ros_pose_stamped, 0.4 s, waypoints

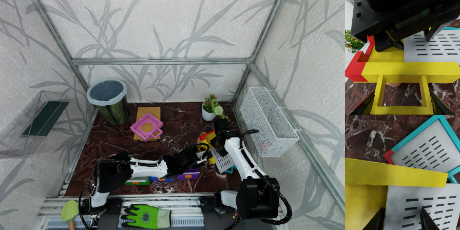R 261 -327 136, 26 -17 -95, -82 -56 -13, 47. L 236 -222 141, 60 -69 -40, -78 -40 -48, 64. Camera -116 -58 893, 64 -1 -77, -1 -100 0
right_pose: {position: {x: 0.2614, y: -0.3265, z: 0.1356}, orientation: {x: 0.869, y: -0.468, z: 0.159, w: 0.013}}
right_gripper: {position: 0.0466}
left_pose: {position: {x: 0.2365, y: -0.2224, z: 0.1410}, orientation: {x: 0.638, y: -0.540, z: 0.542, w: 0.084}}
left_gripper: {position: 0.0639}

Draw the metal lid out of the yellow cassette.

right_pose: {position: {x: 0.2314, y: -0.3363, z: 0.1206}, orientation: {x: 0.869, y: -0.471, z: 0.148, w: 0.023}}
right_gripper: {position: 0.0440}
left_pose: {position: {x: 0.2396, y: -0.2210, z: 0.1472}, orientation: {x: 0.640, y: -0.528, z: 0.552, w: 0.082}}
left_gripper: {position: 0.0505}
